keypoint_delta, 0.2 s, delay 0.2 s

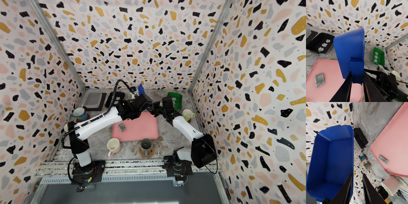R -2 662 508, -78 38 50, 8 86 -51, 25. L -54 572 485, 5 51 86, 95 -30 12, 22. Camera 891, 4 76 64, 100 -5 0

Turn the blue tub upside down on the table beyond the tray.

R551491490499497502501504497 L502506502474508497515494502
